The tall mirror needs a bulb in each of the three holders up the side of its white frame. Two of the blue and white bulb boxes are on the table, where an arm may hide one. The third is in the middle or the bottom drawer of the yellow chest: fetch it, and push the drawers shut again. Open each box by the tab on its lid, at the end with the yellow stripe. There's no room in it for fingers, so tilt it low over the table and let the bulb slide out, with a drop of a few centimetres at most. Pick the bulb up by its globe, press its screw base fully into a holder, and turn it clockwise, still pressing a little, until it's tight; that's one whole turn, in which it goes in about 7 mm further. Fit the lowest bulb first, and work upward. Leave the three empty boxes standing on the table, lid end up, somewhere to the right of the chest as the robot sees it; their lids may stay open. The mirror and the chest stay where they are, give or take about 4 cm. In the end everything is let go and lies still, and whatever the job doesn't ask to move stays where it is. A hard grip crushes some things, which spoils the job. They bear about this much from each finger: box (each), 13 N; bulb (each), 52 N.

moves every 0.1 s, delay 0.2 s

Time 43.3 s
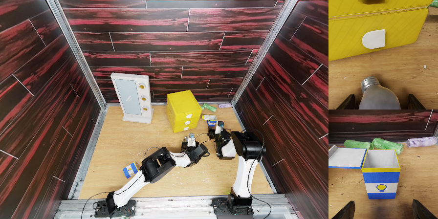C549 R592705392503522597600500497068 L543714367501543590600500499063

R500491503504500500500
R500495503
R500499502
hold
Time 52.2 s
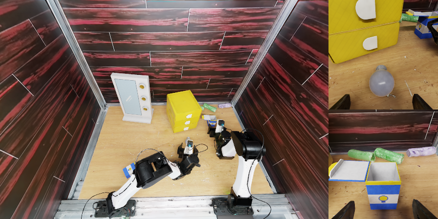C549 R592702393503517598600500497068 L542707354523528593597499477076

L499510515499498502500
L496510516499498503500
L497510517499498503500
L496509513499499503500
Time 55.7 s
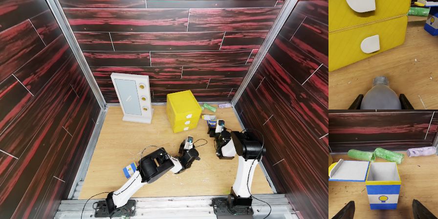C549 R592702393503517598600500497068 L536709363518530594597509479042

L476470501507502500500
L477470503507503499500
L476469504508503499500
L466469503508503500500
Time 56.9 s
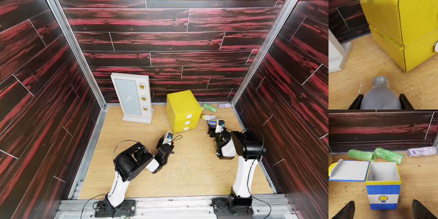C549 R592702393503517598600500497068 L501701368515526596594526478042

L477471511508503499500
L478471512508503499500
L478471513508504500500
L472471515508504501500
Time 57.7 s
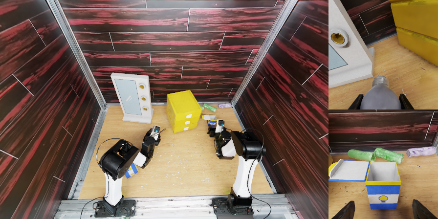C549 R592702393503517598600500497068 L481695377512522597592533481042

L479471515509503499500
L483469518511504498500
L484466522512504498500
L482464526514504497500
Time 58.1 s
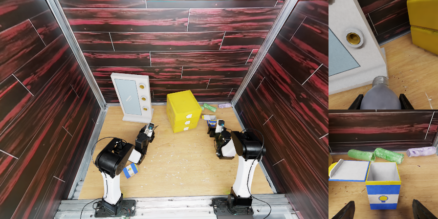C549 R592702393503517598600500497068 L471694382511521597592536482042

L482467529514502497500
L490474525513503497500
L497482521511503497500
L499483517510503497500
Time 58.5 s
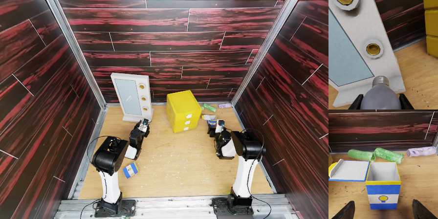C549 R592702393503517598600500497068 L463688390511512599592536485042

L501482516510502497500
L503482515509502497500
L505483513508502497500
L505485512507502497500
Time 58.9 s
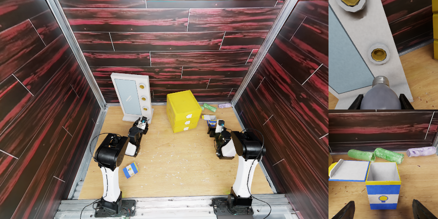C549 R592702393503517598600500497068 L462688394512508599592535486042

L504486512507501497500
L503487512506501497500
L503488511506501498500
L502488508506501498500
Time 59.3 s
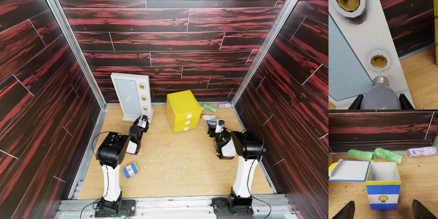C549 R592702393503517598600500497068 L463687398512506599593535486042

L502489505505501498500
L502489503505501498500
L503488503505501498500
L503488503505501498500
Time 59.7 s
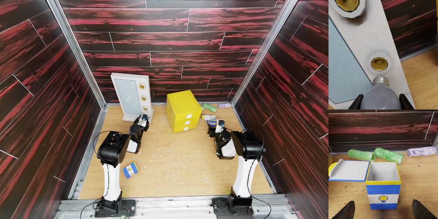C549 R592702393503517598600500497068 L463687399512506599593535486042

L503488503505501498500
L503489502504501498500
L502493501503501498500
L501496500
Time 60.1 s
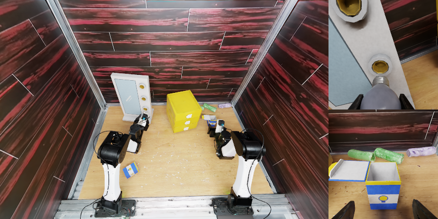C549 R592702393503517598600500497068 L463685399513502599593535487042

hold
hold
hold
hold
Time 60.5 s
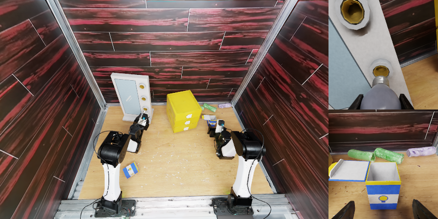C549 R592702393503517598600500497068 L463684399514501599593534487042

L499502503
L499503505
L499504507500501500500
L498505508
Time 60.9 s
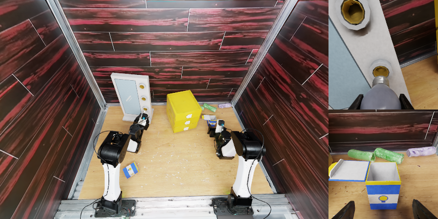C549 R592702393503517598600500497068 L464684400514501599593534487042

L498505507
L500503508
L501502508
L501502508
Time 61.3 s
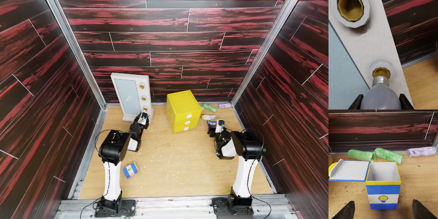C549 R592702393503517598600500497068 L463685403514500599593533487042

L500504505
L499507502
L498508501
L498509500497500501500
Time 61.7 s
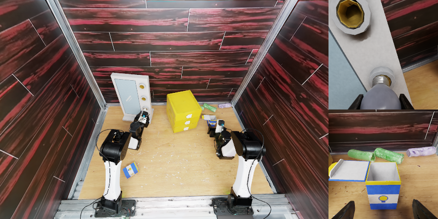C549 R592702393503517598600500497068 L464683405515498599593533487042

L498508500
L499508500
L499507500
L500506500
L500504500
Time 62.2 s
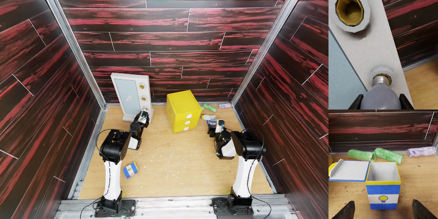C549 R592702393503517598600500497068 L464684405515499599593533486042

L500502500
hold
hold
hold
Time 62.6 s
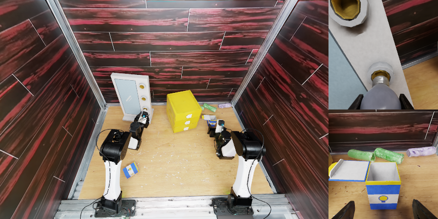C549 R592702393503517598600500497068 L464685405515501599593533486042

L500499501
L500499502
L501499505
L501499507
L501500506
L500500503
hold
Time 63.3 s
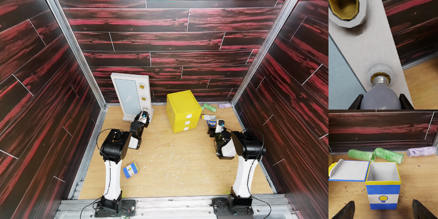C549 R592702393503517598600500497068 L464685406515500599593533486042

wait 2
L500499501497500477500
L501499501493501454500
L501499503493501449500
L501499505493501454500
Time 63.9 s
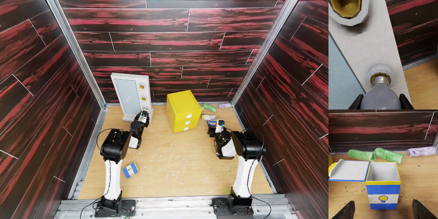C549 R592702393503517598600500497068 L464685406515500599598513485042

L501500504492501446500
L501500503490502435500
L501500504491501440500
L501500506492501449500
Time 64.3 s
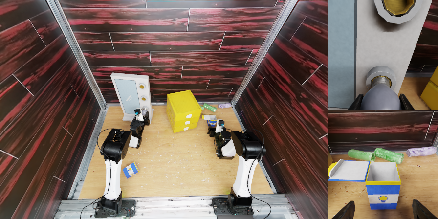C549 R592702393503517598600500497068 L464685408515500599594469486042

L500500506491501444500
L501500505490501434500
L500500503488501425500
L500500502487502420500
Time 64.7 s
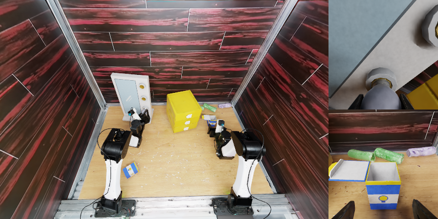C549 R592702393503517598600500497068 L464685409516500599563423490042

L500500503487502417500
L499501503486502416500
L500501503490501438500
L500501502493501461500
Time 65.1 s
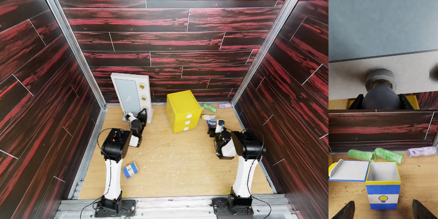C549 R592702393503517598600500497068 L464684409516499599484401501042

L500501502496500480500
L500502502497500489500
L500502502498500494500
L500502502498500496500
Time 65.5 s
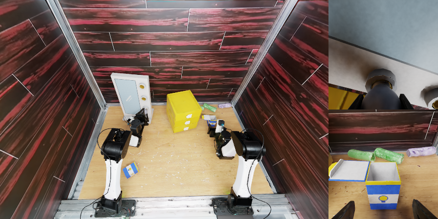C549 R592702393503517598600500497068 L464684409515499599461408505042

L500502502
L500502502
L500502501
L500502501
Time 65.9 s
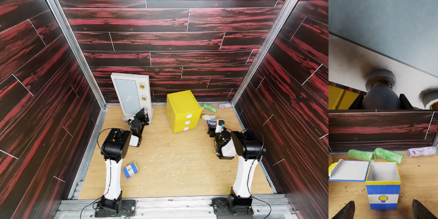C549 R592702393503517598600500497068 L464684410515499599458409506042

hold
hold
hold
hold
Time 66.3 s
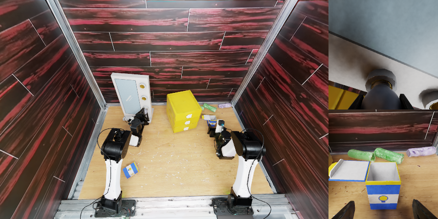C549 R592702393503517598600500497068 L464684410516499599458409506042

L500502500503499523500
L500502500507498544500
L500502500509498562500
L500503500511498571500
L500503500511498575500
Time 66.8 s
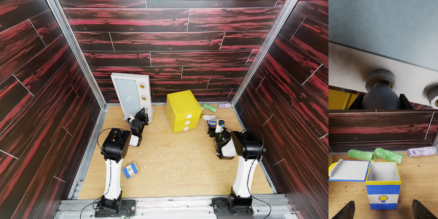C549 R592702393503517598600500497068 L464684410516499599493400501042

L500503500512498577500
L500503500512497579500
L500503500512497580500
L500503500512497580500
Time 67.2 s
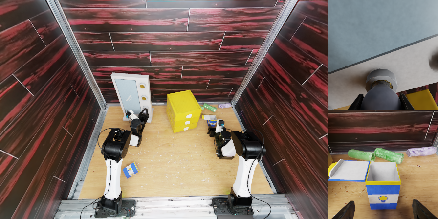C549 R592702393503517598600500497068 L464685410516500599553415491042

L499503500512497580500
L499502500512497580500
L499502500512498580500
L499502500512498580500
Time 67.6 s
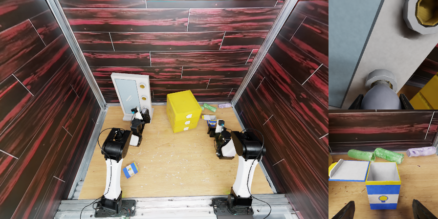C549 R592702393503517598600500497068 L464685410516500599596475485042

L499502501512498579500
L499502501512498579500
L499501501512498579500
L498501500512498579500
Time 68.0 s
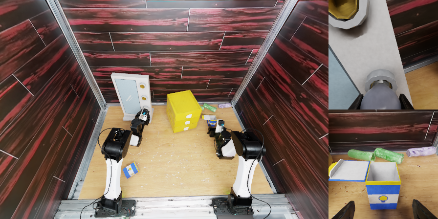C549 R592702393503517598600500497068 L464685411515500599587548487042

L499501500512498579500
L499501500509498558500
L499501500505499536500
L499502500503499519500
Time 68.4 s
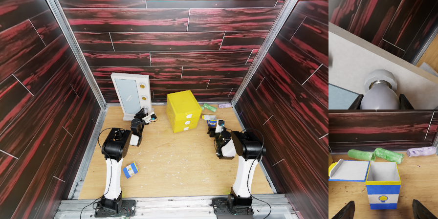C549 R592702393503517598600500497068 L464685411515500599530595496042

L499502499501500510500
L499502499501500505500
L499502499
hold
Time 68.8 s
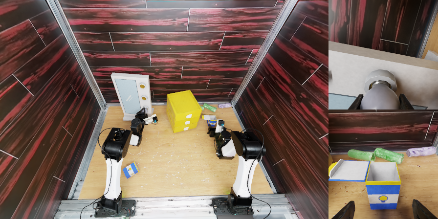C549 R592702393503517598600500497068 L464685411515500599518598498042

hold
hold
hold
hold
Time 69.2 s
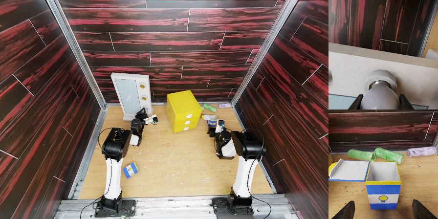C549 R592702393503517598600500497068 L464685411515499599517599498042

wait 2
L500502499499500499540
L500502499499500499540
L500500499500500499527
L502494499
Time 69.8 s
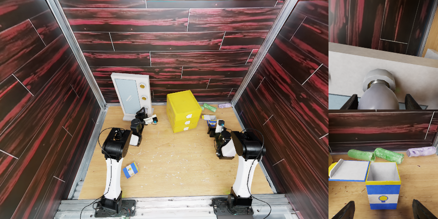C549 R592702393503517598600500497068 L463687411514502599517599496081

L502493499
L502493499
L502493499
L502493499
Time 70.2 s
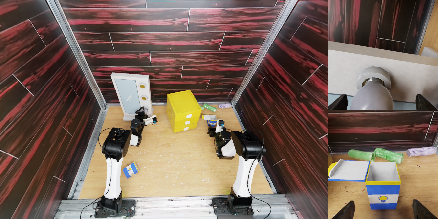C549 R592702393503517598600500497068 L463688411514502599517598496083

L502493499499500479500
L501493500495500457500
L500493500492501440500
L500493501491501431500
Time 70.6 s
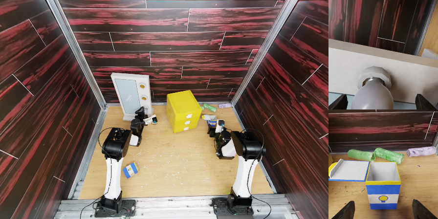C549 R592702393503517598600500497068 L463687411514502599531595494083

L500493501490501426500
L501493501490501424500
L500493502489501423500
L500493502489501423500
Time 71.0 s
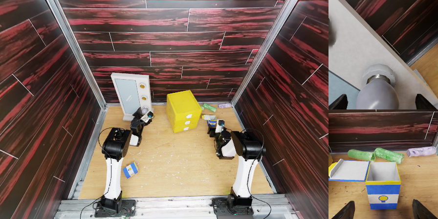C549 R592702393503517598600500497068 L463687411515502599583554487083

L500492502489501422500
L501492502489501422500
L501492503489501423500
L501492503489501423500
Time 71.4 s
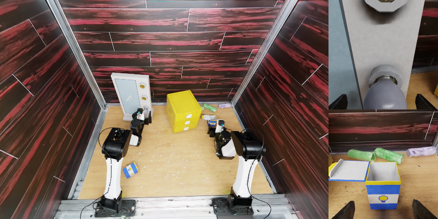C549 R592702393503517598600500497068 L463687411515501599597482486083

L501491503489501423500
L501491503489501423500
L502491504489501423500
L502490504489501423500
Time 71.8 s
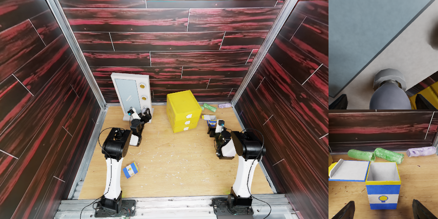C549 R592702393503517598600500497068 L463687411515501599558419492083

L502490504489501423500
L502490504489501424500
L502489504493501445500
L502489504496500466500
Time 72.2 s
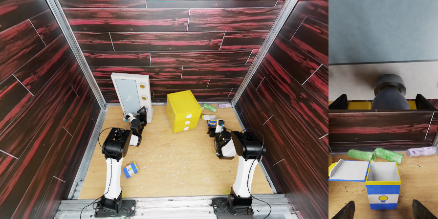C549 R592702393503517598600500497068 L463687411515501599480402504083

L502489504499500483500
L502489504501500492500
L502489504501500497500
L502489504
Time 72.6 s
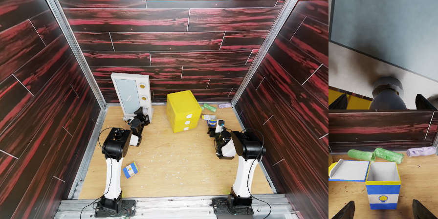C549 R592702393503517598600500497068 L462688411515501599460409507083

L502490504
L502491502
L501493501
L501494500
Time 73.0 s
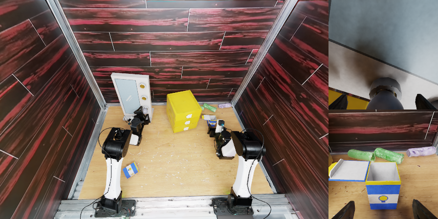C549 R592702393503517598600500497068 L463687412515501599458409507083

L501494500
L501496500
L501497500
hold
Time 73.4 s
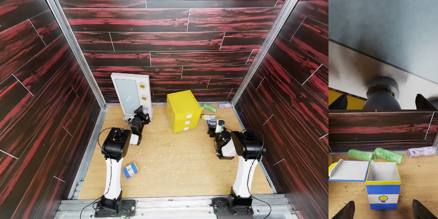C549 R592702393503517598600500497068 L463685412515500599458409507083

hold
hold
L499500500501500500460
L500500500500500500460
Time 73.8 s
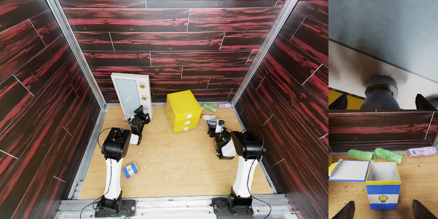C549 R592702393503517598600500497068 L463685412515500599459409506074

L500500500500500500470
L499500500500499500490
L499499500501499500494
L499499500501500500494
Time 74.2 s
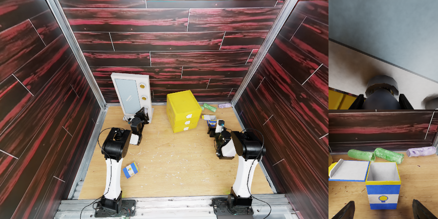C549 R592702393503517598600500497068 L463685412515501599459409507041

L499499500501500500494
L500499502502499508505
L500499504503499516500
L500499504506499537500
L500498504509499555500
L501498504511498569500
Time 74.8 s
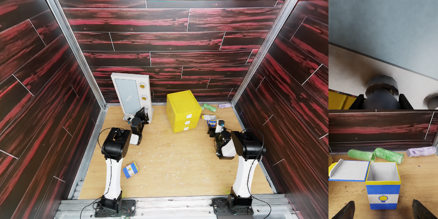C549 R592702393503517598600500497068 L463685412515501599478403504041

L501498504512498576500
L501498504510498566500
L502497504508499553500
L502497504509499557500
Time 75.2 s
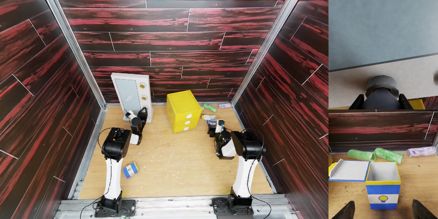C549 R592702393503517598600500497068 L463684412515500599535407495041

L502498503510499566500
L502498503511499575500
L502498503512498580500
L502499503512498583500
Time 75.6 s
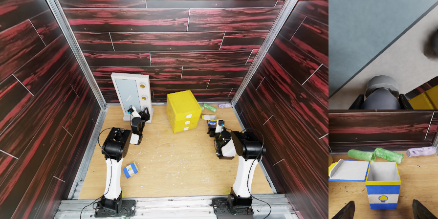C549 R592702393503517598600500497068 L464684413514500599580441489041

L502499503512498584500
L502500503510499570500
L503501503508499556500
L502501503508499558500
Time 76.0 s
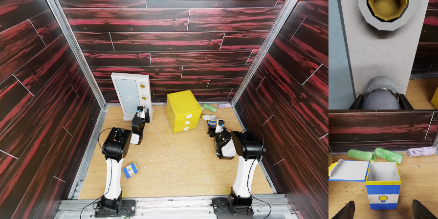C549 R592702393503517598600500497068 L465684413513500599598513487041

L502501503510499566500
L502502503511499575500
L502502503512499579500
L501502504510499566500
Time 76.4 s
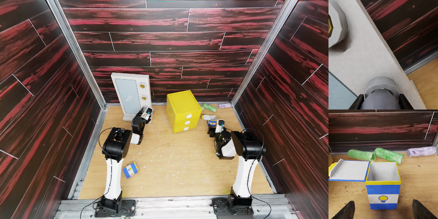C549 R592702393503517598600500497068 L466684413514501599567574490041

L500501504508499552500
L500501504507499543500
L500500504507499537500
L500500504505500527500
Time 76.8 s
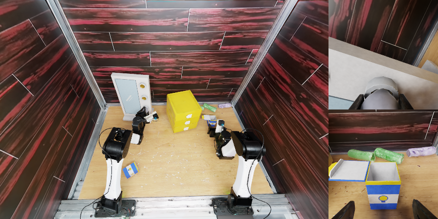C549 R592702393503517598600500497068 L466684413514501599527596495041

L500500504504500519500
L500500504503500511500
L499500504502500506500
L500499504502500504500
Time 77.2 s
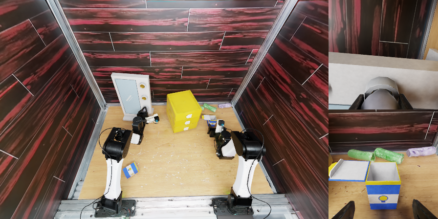C549 R592702393503517598600500497068 L466685413514502599507600497041

L500499504502500502500
L499499504
L499499504
L500499502
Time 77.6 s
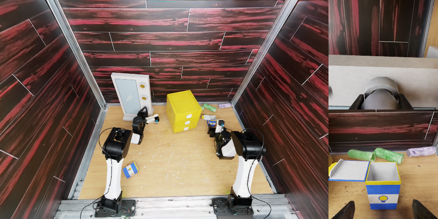C549 R592702393503517598600500497068 L466685413514502599503600498041

hold
hold
hold
hold
